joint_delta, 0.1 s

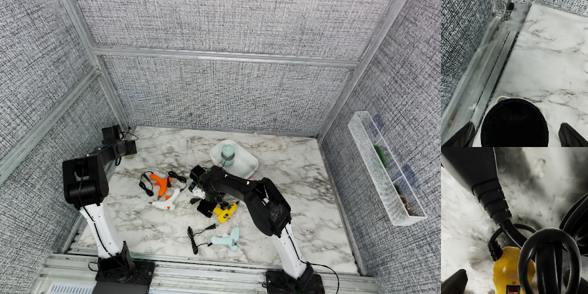R joints 50 126 95 -59 0 -13, 269 10 23, -1 -1 -100, 89 -46 0, 88. L joints 19 121 84 -8 0 0, 525 480 79, 66 22 -72, 32 -95 0, 79. Camera -111 -30 879, 65 2 -76, 6 -100 2

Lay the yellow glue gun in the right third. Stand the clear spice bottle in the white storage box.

R498503488512502502501 L502531521508501500499
